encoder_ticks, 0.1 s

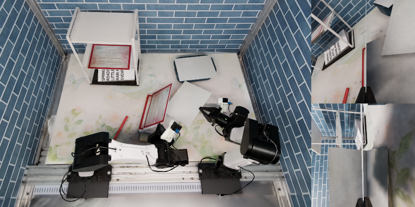R joints -19 88 12 47 -68 59, 288 -242 105, 62 76 -18, -5 -19 -98, 1. L joints -86 106 68 -45 -69 -44, 181 -23 152, 94 2 -35, -20 -79 -58, 2. Camera -123 17 963, 46 -3 -89, -2 -100 2
1834,3054,2187,2588,1276,2715,1,1071,3254,2825,1539,1258,1552,2

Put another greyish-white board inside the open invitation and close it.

1868,3054,2205,2457,1203,2582,0,1071,3254,2825,1539,1258,1552,0
